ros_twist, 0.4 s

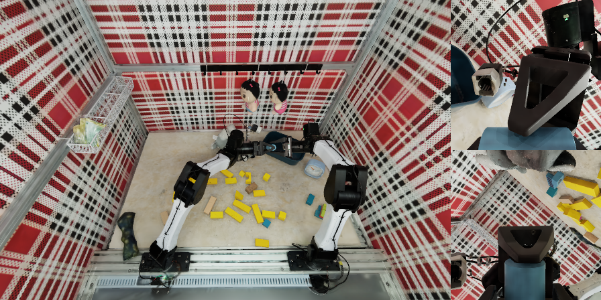R 451 -176 203, 23 92 -31, -76 -3 -65, 41. L 448 -162 203, 6 -100 -4, -65 -7 76, 59. Camera -119 52 888, 63 0 -78, 0 -100 -1

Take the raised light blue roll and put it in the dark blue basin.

right_twist: {linear: {x: -0.001, y: 0.000, z: -0.001}, angular: {x: 0.00, y: 0.00, z: 0.00}}
right_gripper: {position: 0.017}
left_twist: {linear: {x: 0.000, y: 0.000, z: 0.000}, angular: {x: 0.00, y: 0.00, z: 0.00}}
left_gripper: {position: 0.051}
